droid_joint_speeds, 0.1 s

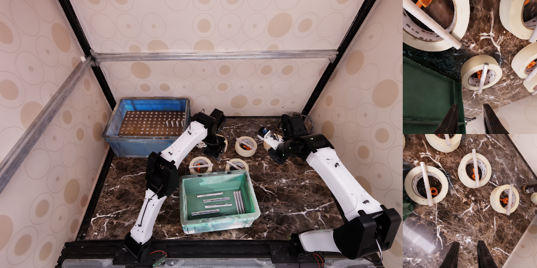R joints 12 79 77 -58 1 -35, 335 -236 217, 49 10 -87, 65 -70 29, 20. L joints -35 132 132 -79 18 -91, 364 -19 143, -4 -36 -93, 82 -55 17, 31. Camera -126 66 886, 64 0 -77, -1 -100 0

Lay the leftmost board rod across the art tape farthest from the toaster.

[0.00, 0.00, 0.00, 0.00, 0.00, 0.00, 0.78, 0.24, -0.29, -0.16, -0.11, 0.01, 0.03, 0.65]
